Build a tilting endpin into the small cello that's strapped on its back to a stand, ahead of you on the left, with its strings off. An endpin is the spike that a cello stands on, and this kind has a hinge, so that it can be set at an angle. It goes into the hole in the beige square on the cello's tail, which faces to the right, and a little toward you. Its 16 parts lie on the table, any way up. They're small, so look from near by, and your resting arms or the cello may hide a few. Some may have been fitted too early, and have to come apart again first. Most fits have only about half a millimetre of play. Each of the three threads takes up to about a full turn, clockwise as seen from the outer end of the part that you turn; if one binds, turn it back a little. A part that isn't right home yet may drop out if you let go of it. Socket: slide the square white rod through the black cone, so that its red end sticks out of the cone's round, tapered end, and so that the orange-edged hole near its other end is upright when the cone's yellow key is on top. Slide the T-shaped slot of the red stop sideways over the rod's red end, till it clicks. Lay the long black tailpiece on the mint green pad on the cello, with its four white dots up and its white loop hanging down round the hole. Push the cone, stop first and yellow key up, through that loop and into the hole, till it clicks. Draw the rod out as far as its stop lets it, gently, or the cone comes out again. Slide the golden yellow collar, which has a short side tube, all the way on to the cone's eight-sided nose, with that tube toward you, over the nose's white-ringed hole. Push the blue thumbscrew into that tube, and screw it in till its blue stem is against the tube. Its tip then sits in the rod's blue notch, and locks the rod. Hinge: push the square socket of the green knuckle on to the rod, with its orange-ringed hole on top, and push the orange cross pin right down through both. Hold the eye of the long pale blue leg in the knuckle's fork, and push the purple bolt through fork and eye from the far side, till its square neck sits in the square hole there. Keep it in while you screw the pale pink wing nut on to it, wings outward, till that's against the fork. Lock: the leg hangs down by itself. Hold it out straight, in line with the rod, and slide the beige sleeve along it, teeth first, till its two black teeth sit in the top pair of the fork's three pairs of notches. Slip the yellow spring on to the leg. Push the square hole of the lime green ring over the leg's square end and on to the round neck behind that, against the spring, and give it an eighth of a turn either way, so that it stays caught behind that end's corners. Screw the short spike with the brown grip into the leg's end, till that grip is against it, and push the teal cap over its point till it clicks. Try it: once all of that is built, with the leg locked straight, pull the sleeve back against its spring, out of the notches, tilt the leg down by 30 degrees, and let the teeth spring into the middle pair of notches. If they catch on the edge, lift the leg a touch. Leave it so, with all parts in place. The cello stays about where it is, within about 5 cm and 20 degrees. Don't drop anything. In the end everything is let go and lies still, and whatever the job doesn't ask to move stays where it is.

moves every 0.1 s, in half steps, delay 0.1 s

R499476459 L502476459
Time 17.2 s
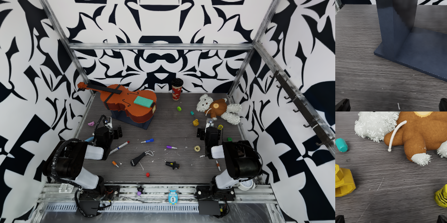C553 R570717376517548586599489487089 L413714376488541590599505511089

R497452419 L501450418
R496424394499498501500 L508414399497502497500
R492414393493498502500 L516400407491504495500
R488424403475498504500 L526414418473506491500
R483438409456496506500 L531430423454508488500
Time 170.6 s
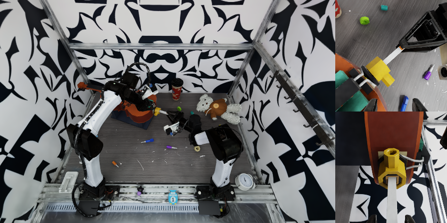C553 R502687383419501559499400499025 L479667380560577522546490412033

R516496479 L449460500504488498500
R541496464 L477468493504496498500
R555494445494498500500 L498478490
R553486435490494502500 L502482491
R527486443492490503500 L504482493
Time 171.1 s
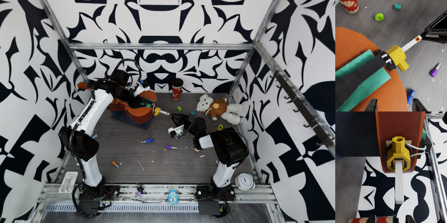C553 R511688379422504563498400503026 L471663382559576528552490415033

R500502446476488503507 L504482493
R480520447460488502507 L503486494
R476530443448490501500 L503490494
R470534441443490500500 L501492496
R467546446438492498500 L503494497
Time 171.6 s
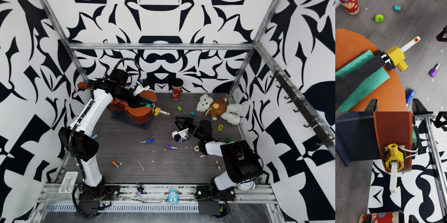C553 R514686369421511560498401516032 L471662381559576528552491415033

R469554451435496495500
R468552458434498492500
R466540466437500492500
R463530475439502490500
R462530476440504489500
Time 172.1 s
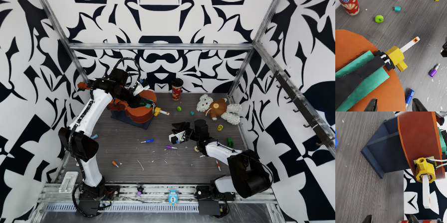C553 R509693361421534551494413549032 L471661381559576528552491415033

R460530475441504485500
R462532474440506483500
R460538475440506480500
R462544474439508478500
R459548474441508473500
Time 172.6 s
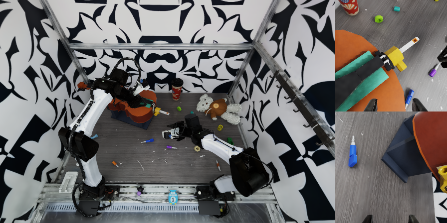C553 R502695359426555540490432573032 L471661381559576528552491415033

R458544475442508472500
R454538480443508470500
R452536484445508469500
R445536486447510466500
R443536486447510463500
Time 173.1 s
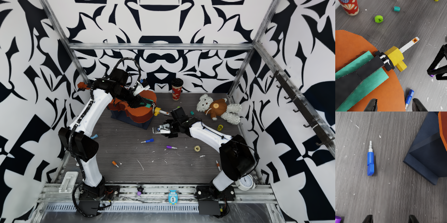C553 R493699358439575524484459590032 L471661381559576528552491415033

R438542485450510460500
R437548483450510457500
R449562476455508460500
R462570468461508465500
R478570461467506468500
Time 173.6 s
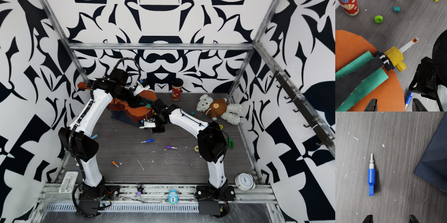C553 R479704361456589508483483597033 L471661381559575528552491415033

R484554467475504477500
R485544475484502485500
R487540475487500491500
R483538480490500493500
R482540481490498493500
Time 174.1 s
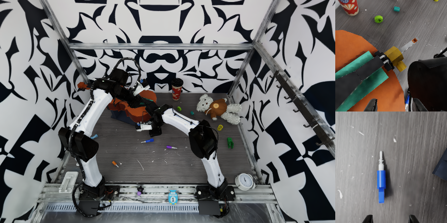C553 R477711359466594501486494599033 L471661381559575528552491415033

R481542480491498495500
R479540481493498496500
R478538483493498499500
R479540484491496498500
R484542482491496498500
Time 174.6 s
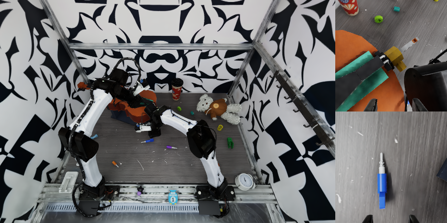C553 R476713359467594500486495599033 L471661381559575528552491415033

R485538481490496496500
R485530481491496498500
R485526481493496499500
R485526481493496499500
R485526481491496498500
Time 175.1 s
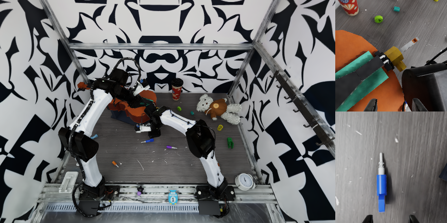C553 R476715359467594500486496599033 L471661381559575528552491415033

R488526481491498498500
R491516486493498499500
R494504492
R495504490
R497504492
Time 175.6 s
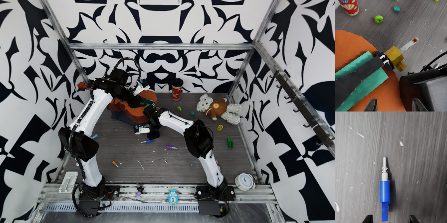C553 R475717358468595498485497599033 L471661381559575528552491415033

R500504494
R501504496
R501504496
R504506496
R503504497
R500524494
R498538490497500497500
R497542489
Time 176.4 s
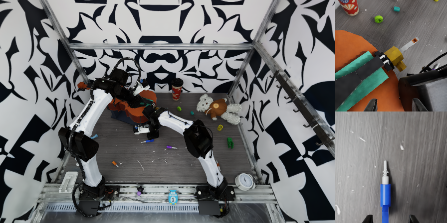C553 R473717357466594497485497599033 L471661381559575528552491415033

R499552486494500495500
R503560481491500492500
R506566478490500491500
R509572475488498489500
R513578474487498488500
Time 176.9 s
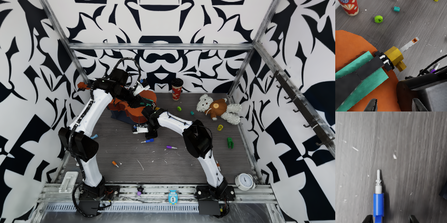C553 R470718359463593500485494599033 L471661381559575528552491415033

R515582471486498485500
R518588468485498484500
R520594466484500482500
R524592465482500481500
R526592462481498480500
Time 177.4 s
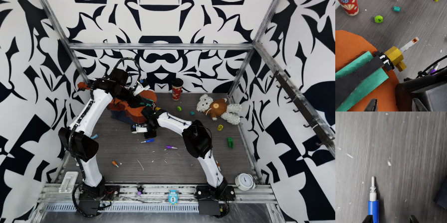C553 R468718360460591503486491599033 L471661381559575528552491415033

R531592460479498478500
R531592460479498478500
R531592460479498478500
R531592460480498477500
R532592462480498477468
R533592460480498477468
R533592460480498477487
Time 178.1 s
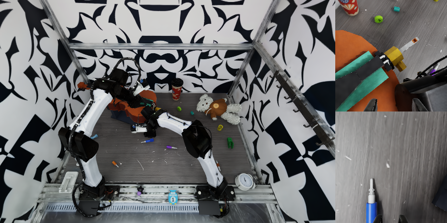C553 R467718361459591503486490598007 L471661381559575528552491415033

R536588457480498477500
R536586457480498477500
R533580460482498478500
R535582459480498477500
R535582459480498477500
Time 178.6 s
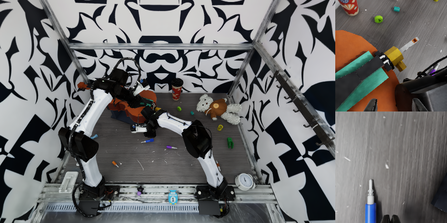C553 R467718361458591504486489598000 L471661381559575528552491415033

R535582459480498477500
R535580459480498477500
R535582459480498477500
R535582459480498477500
R535582459480498477500
R535582459480498477500
R520538481489500488533
R506496500500502500533
R507498498499500499522
R510504495
R514482496
R520460496
R527438497
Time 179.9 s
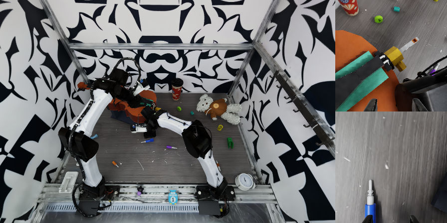C553 R467718361458591504486490598033 L471661381559575528552491415033

R530418500
R522420506
R511422518509502508500
R500424527513502512500
R496424531516502515500
